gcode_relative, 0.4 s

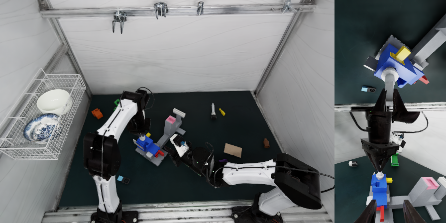R 257 62 189, 71 69 -16, 71 -70 10, 38. L 340 195 147, -2 -2 -100, -3 -100 2, 11. Camera -129 82 875, 64 -2 -77, -4 -100 -1

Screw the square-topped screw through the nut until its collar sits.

T1 G91 G1 X0.0 Y0.0 Z0.0 A0.0 B0.0 C0.0 S39.1
T2 G91 G1 X-0.3 Y0.5 Z-1.7 A0.6 B-0.3 C-45.2 S0.0
